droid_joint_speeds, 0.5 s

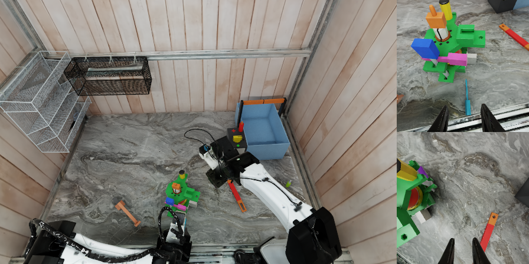R joints 28 77 62 -48 -4 -10, 277 -145 155, 34 27 -90, 63 -78 0, 23. L joints -98 99 69 -61 -52 -85, 87 -14 138, 78 -11 -62, -20 -98 -9, 38. Camera -115 -96 903, 63 1 -78, -2 -100 -3

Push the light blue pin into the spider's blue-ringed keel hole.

[0.00, 0.00, 0.01, -0.01, 0.00, 0.00, 0.75, -0.02, 0.25, -0.33, 0.57, -0.03, -0.03, 0.60]
